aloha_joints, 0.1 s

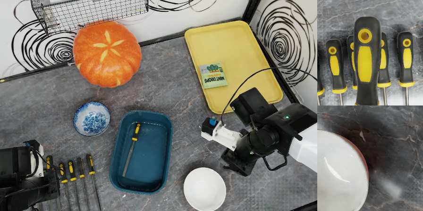R joints 10 80 57 -65 -18 -23, 220 -213 121, -1 31 -95, 55 -79 -26, 26. L joints -10 90 56 -39 -2 -5, 324 254 79, 28 -2 -96, -8 -100 -1, 5. Camera 148 -3 754, 41 -13 -90, -31 -95 0
[-0.167, 1.575, 0.972, -0.684, -0.027, -0.090, 0.06, 0.176, 1.390, 0.991, -1.128, -0.306, -0.410, 0.29]

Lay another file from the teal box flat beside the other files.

[-0.025, 1.526, 0.893, -0.610, 0.012, 0.045, 0.00, 0.176, 1.390, 0.991, -1.128, -0.306, -0.410, 0.30]
